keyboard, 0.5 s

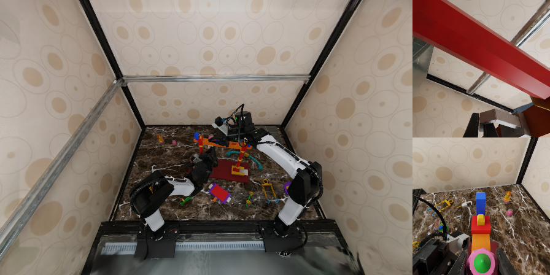R 28 583 491, -91 37 16, 17 0 99, 27. L 38 666 484, 31 -6 95, -49 -86 11, 4. Camera 897, 0 76 65, 100 0 0

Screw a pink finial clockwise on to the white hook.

R> d2 r2 w11 i1 e10 x6 L> a1 x4
